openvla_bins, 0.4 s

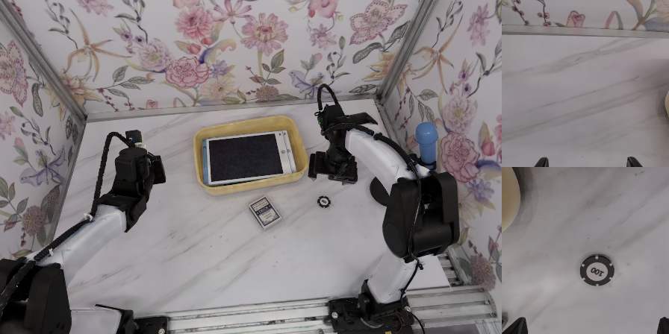R 220 35 854, 4 49 87, 98 14 -12, 77. L -288 -19 837, -17 -45 88, 98 -15 11, 47. Camera 847, -2 -55 -84

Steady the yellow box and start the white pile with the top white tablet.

108 96 123 136 118 122 213 149 116 134 95 144 124 126
